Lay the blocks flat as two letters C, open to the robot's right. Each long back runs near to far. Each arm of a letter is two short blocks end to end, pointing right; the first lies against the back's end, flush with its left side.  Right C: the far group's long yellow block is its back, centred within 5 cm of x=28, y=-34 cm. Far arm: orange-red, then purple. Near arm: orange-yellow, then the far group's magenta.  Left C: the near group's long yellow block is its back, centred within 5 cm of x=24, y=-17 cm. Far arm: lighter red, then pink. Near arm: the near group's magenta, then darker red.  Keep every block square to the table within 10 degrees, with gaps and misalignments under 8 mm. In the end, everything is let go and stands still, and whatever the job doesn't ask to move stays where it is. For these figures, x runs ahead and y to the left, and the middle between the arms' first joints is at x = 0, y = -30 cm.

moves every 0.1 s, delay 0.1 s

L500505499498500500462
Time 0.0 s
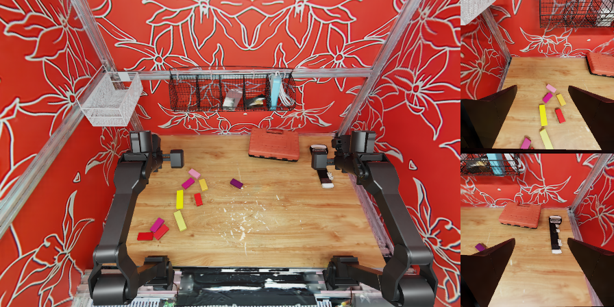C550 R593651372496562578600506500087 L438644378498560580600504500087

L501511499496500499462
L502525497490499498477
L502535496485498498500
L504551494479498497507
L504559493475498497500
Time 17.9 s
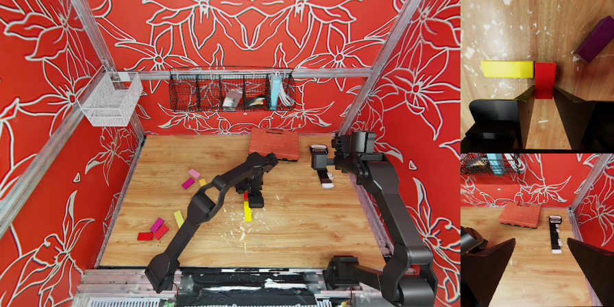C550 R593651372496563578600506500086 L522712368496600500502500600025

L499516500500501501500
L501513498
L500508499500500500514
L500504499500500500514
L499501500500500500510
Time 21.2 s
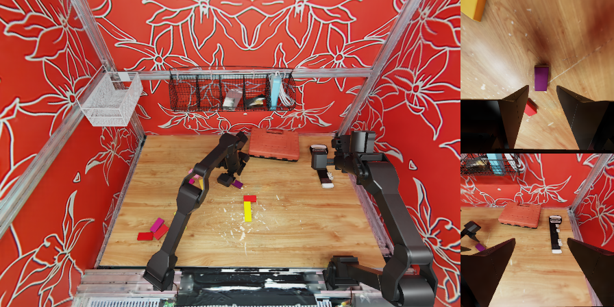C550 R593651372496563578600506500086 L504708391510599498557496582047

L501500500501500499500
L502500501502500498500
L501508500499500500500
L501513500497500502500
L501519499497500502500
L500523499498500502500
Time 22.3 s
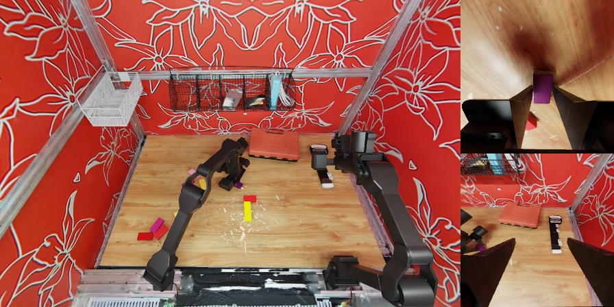C550 R593651372496563578600506500086 L504718390509599495557499582029

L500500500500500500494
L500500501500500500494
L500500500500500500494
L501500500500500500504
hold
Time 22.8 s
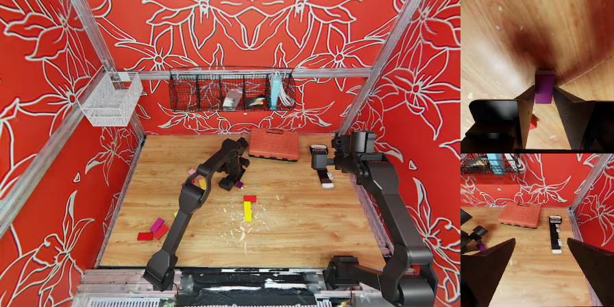C550 R593651372496563578600506500086 L505718390509599495557499582025

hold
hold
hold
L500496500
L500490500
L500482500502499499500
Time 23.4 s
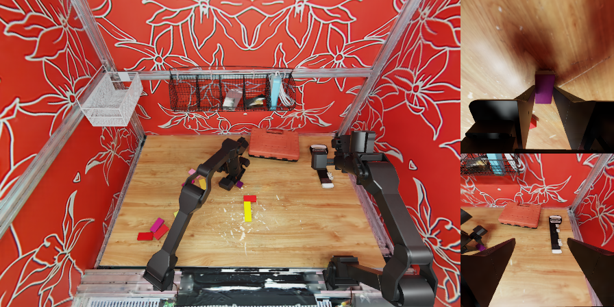C550 R593651372496563578600506500086 L505717391509599495557499582025

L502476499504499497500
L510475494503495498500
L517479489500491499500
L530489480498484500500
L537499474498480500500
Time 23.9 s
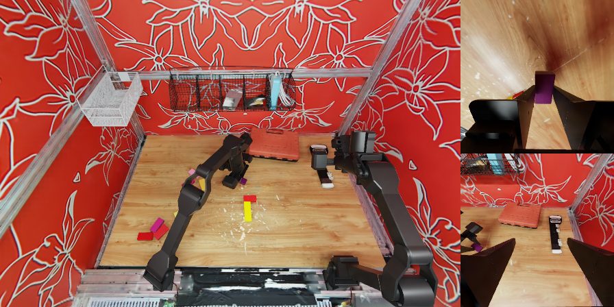C550 R593651372496563578600506500086 L509707387511599498549496587025

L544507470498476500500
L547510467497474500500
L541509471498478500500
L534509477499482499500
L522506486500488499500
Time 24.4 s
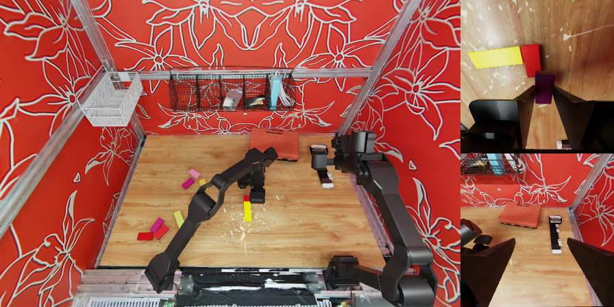C550 R593651372496563578600506500086 L530710371510600500512499599025

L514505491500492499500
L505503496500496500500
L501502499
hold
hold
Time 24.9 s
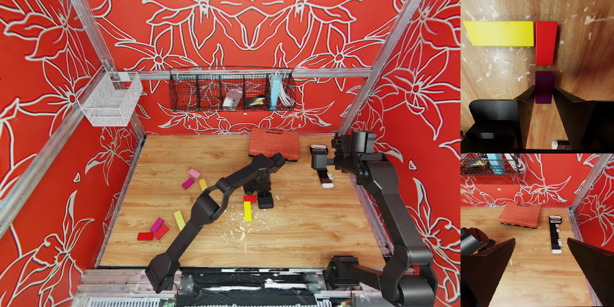C550 R593651372496563578600506500086 L534712367510600501502498600025

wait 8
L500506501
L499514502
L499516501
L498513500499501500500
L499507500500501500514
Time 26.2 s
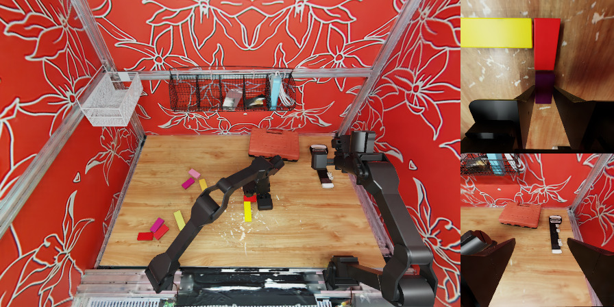C550 R593651372496563578600506500086 L534716368510600501502499600025

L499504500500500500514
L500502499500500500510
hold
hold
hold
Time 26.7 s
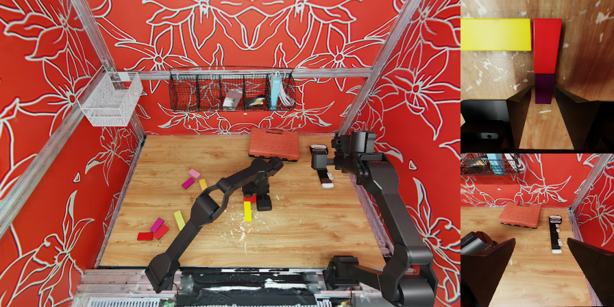C550 R593651372496563578600506500086 L533718368510600501503499600037

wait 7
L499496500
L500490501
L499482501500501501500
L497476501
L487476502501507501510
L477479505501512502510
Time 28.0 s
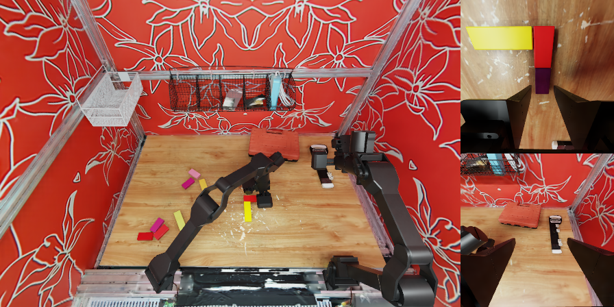C550 R593651372496563578600506500086 L533710368509600501504499600040

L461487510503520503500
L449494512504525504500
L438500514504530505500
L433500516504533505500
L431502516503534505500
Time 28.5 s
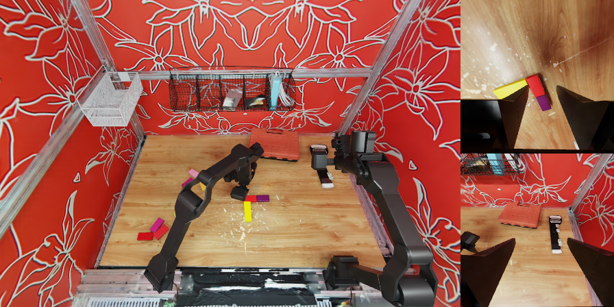C550 R593651372496563578600506500086 L510705375505600502543496590047

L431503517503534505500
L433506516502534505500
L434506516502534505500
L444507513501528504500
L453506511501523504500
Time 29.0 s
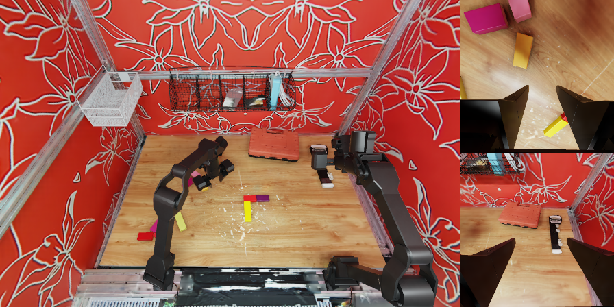C550 R593651372496563578600506500086 L478706384501600503586497550047

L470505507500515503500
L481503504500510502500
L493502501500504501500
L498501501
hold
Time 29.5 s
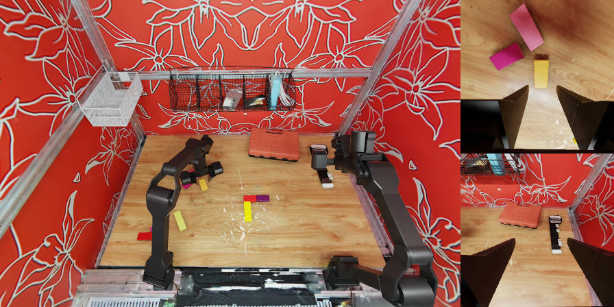C550 R593651372496563578600506500086 L467708387499600503595500532047

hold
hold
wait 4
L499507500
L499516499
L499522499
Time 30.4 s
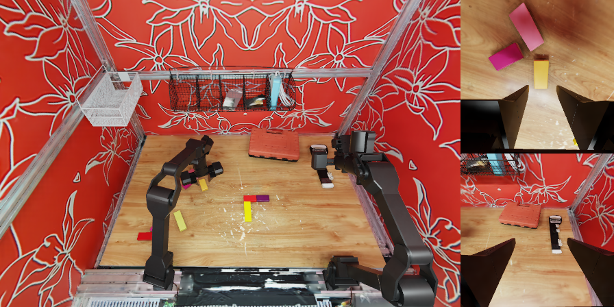C550 R593651372496563578600506500086 L467709387499600503595500532047

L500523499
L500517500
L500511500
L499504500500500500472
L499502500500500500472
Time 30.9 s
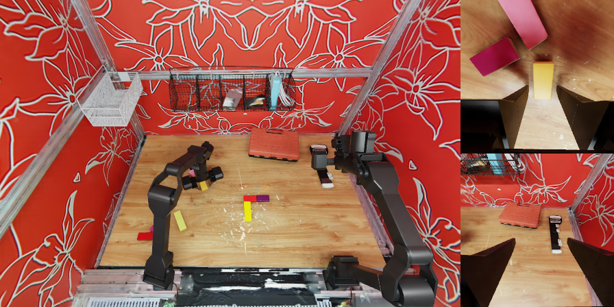C550 R593651372496563578600506500086 L467718387499600503595500532040

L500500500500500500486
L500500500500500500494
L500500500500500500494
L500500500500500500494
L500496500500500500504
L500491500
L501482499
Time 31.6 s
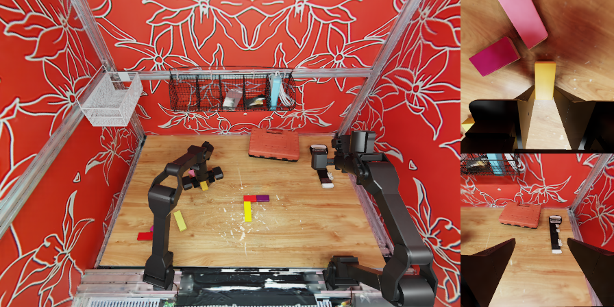C550 R593651372496563578600506500086 L467717387499600503595500532025

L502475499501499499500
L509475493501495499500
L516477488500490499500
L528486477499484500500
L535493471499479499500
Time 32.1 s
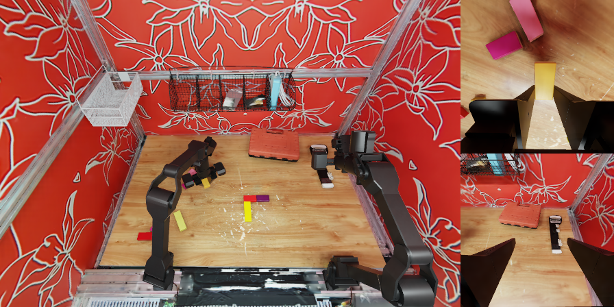C550 R593651372496563578600506500086 L471707383499600503591500541025

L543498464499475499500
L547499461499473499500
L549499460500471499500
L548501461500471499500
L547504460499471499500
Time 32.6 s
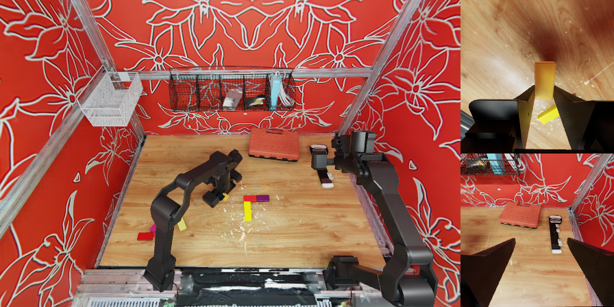C550 R593651372496563578600506500086 L492705364497600502564500577025

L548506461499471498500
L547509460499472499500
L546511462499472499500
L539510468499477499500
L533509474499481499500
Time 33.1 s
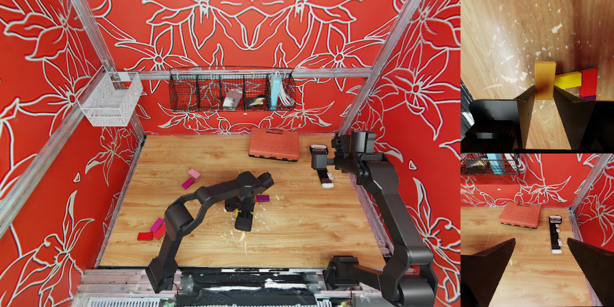C550 R593651372496563578600506500086 L514709343496600500520500598025

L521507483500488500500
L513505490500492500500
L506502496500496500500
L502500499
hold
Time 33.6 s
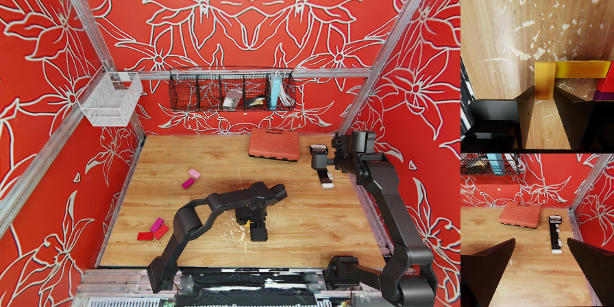C550 R593651372496563578600506500086 L522712336496600500504500600025

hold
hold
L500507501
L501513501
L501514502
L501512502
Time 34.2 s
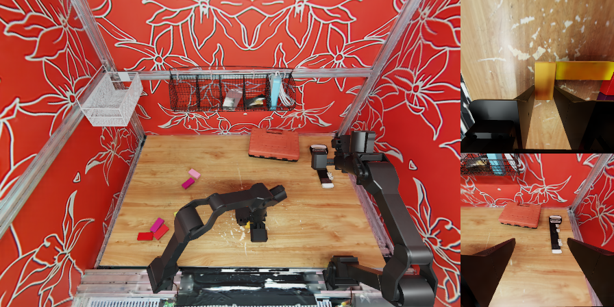C550 R593651372496563578600506500086 L522715336496600500503500600025

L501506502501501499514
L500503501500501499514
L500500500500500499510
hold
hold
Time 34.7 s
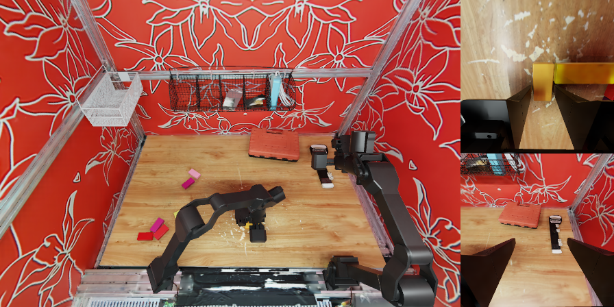C550 R593651372496563578600506500086 L522718337497600500504500600037

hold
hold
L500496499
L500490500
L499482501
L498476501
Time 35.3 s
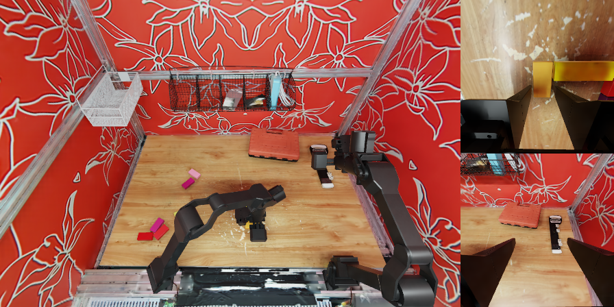C550 R593651372496563578600506500086 L522715337498600501504499600037

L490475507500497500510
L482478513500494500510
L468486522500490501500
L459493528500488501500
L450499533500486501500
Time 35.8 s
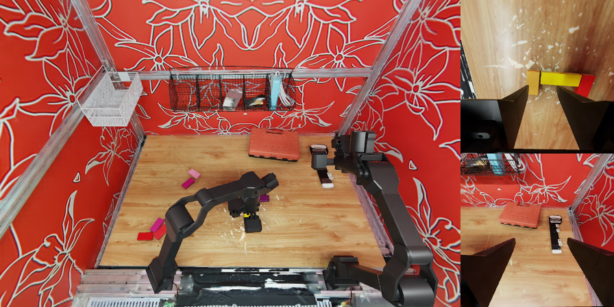C550 R593651372496563578600506500086 L513705343497600500494500600047

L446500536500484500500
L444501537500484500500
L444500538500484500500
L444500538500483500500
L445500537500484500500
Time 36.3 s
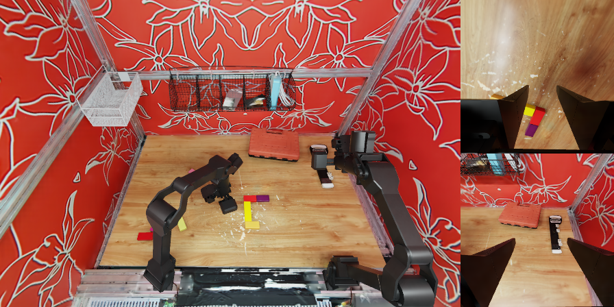C550 R593651372496563578600506500086 L486705360497600499466500594047

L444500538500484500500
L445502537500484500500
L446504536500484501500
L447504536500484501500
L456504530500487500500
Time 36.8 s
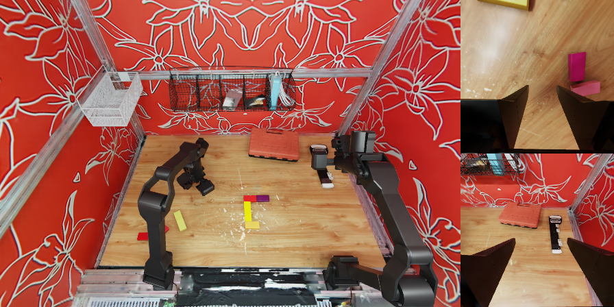C550 R593651372496563578600506500086 L459706378497600498441500581047

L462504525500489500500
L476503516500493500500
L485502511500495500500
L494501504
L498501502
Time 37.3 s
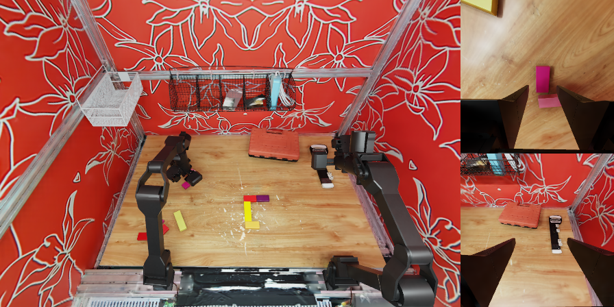C550 R593651372496563578600506500086 L445707387497600498430500572047

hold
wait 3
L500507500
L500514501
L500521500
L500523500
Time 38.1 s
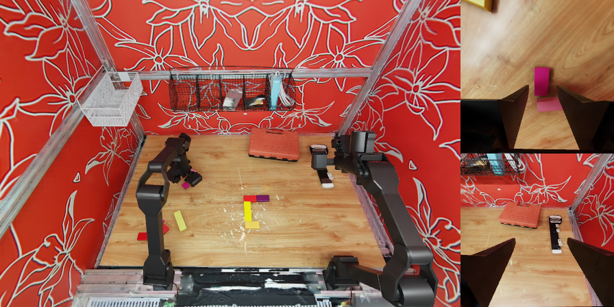C550 R593651372496563578600506500086 L445711387497600498430500571047

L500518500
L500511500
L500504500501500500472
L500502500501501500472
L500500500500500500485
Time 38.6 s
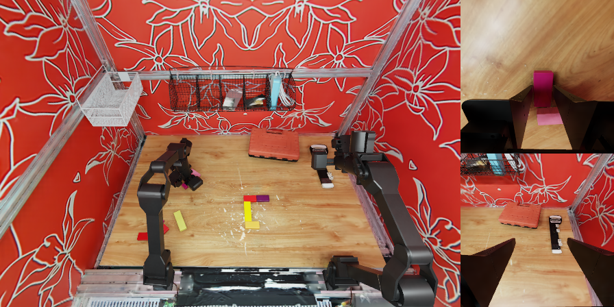C550 R593651372496563578600506500086 L445718387497600498430499571029

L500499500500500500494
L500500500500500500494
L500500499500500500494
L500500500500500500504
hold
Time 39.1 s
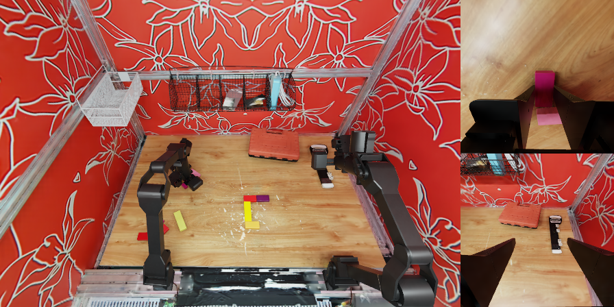C550 R593651372496563578600506500086 L445718387497600498430499571025

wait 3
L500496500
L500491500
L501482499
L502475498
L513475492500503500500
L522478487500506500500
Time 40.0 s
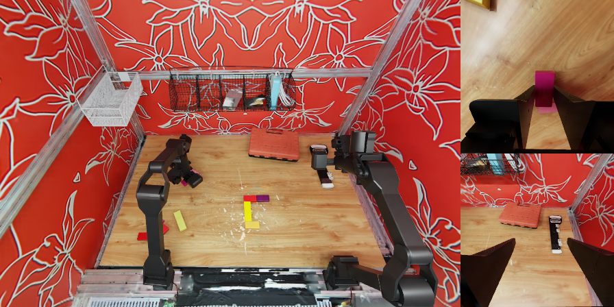C550 R593651372496563578600506500086 L446710386497600498431499572025

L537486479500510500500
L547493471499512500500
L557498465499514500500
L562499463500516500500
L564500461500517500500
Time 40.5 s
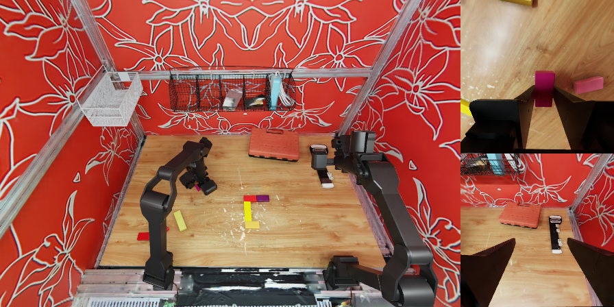C550 R593651372496563578600506500086 L468705374496600498446500584025

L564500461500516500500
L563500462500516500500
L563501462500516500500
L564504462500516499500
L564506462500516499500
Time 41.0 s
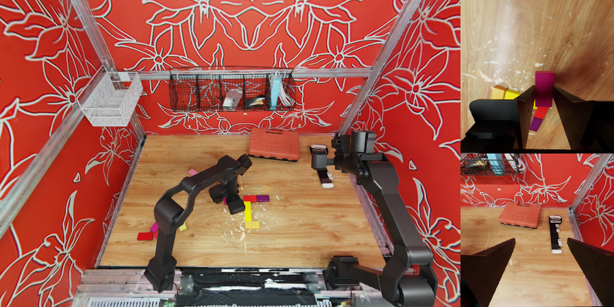C550 R593651372496563578600506500086 L500705356496600499473500596025

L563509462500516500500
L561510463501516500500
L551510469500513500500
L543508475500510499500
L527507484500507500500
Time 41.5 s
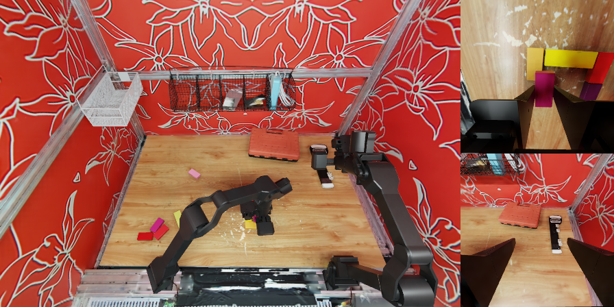C550 R593651372496563578600506500086 L529710340497600501499499600025

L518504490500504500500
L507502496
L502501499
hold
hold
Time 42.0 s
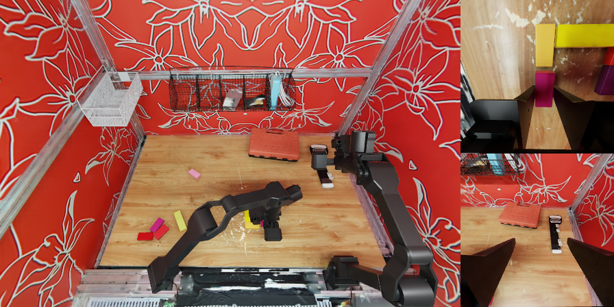C550 R593651372496563578600506500086 L535712336496600501504499600025

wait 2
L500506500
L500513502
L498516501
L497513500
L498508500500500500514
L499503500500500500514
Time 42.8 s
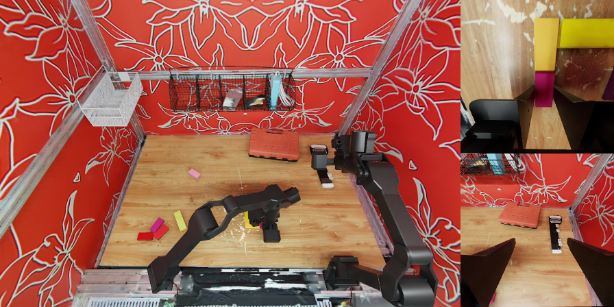C550 R593651372496563578600506500086 L534717336497600501503499600027

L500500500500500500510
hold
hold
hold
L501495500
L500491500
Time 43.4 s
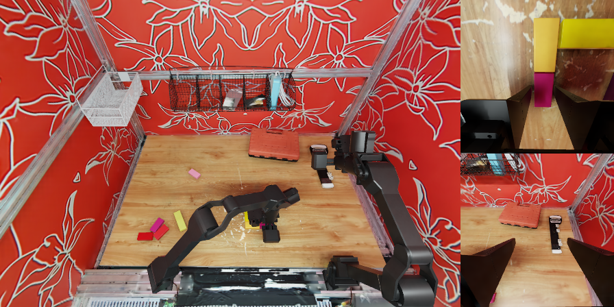C550 R593651372496563578600506500086 L534718337497600501503499600037

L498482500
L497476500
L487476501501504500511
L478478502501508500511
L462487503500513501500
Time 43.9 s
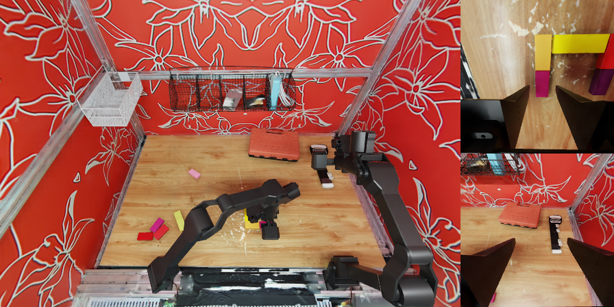C550 R593651372496563578600506500086 L531708337497600501507499600047

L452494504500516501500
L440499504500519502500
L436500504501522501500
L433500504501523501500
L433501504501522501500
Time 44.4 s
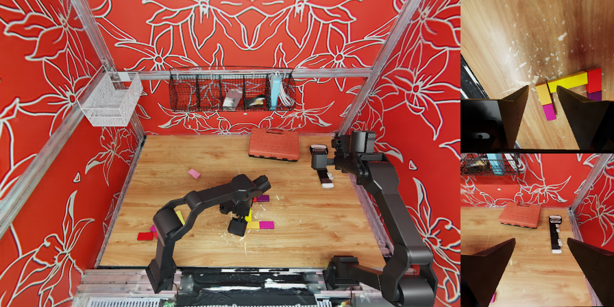C550 R593651372496563578600506500086 L505704340497600502537500593047

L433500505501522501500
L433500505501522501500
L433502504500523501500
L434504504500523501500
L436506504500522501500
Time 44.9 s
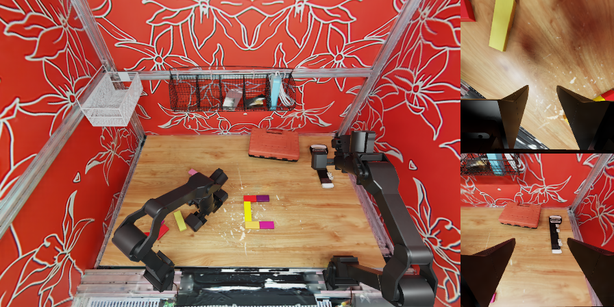C550 R593651372496563578600506500086 L472704343498600503570500572047

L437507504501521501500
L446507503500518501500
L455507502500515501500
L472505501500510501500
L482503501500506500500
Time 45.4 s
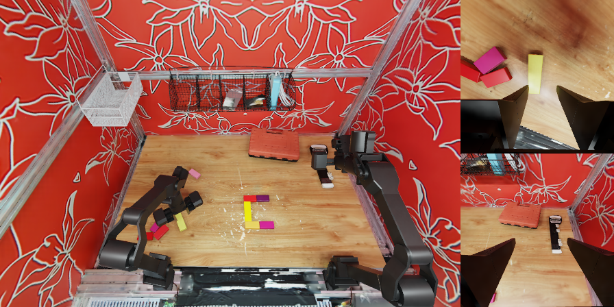C550 R593651372496563578600506500086 L447707345499600503588499547047

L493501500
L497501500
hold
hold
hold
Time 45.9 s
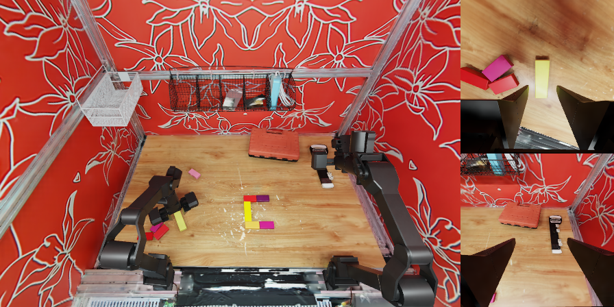C550 R593651372496563578600506500086 L444707345499600503590499543047

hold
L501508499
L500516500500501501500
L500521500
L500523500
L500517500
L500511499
